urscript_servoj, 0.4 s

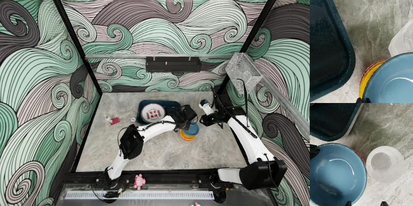R joints 3 77 75 -64 -12 -17, 299 -248 211, 38 24 -89, 40 -91 -7, 31. L joints -58 124 112 -48 -15 -28, 317 -133 141, 46 -28 -84, -45 -89 5, 5. Camera -125 53 884, 65 0 -76, 0 -100 0
servoj([0.0592, 1.3471, 1.3041, -1.1166, -0.2164, -0.2953]) # right
rq_move(171) # right
servoj([-1.0117, 2.1729, 1.9589, -0.8369, -0.2636, -0.4963]) # left
rq_move(240) # left

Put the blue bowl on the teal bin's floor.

servoj([-1.0136, 2.1596, 1.9742, -0.8378, -0.2676, -0.4961]) # left
rq_move(255) # left
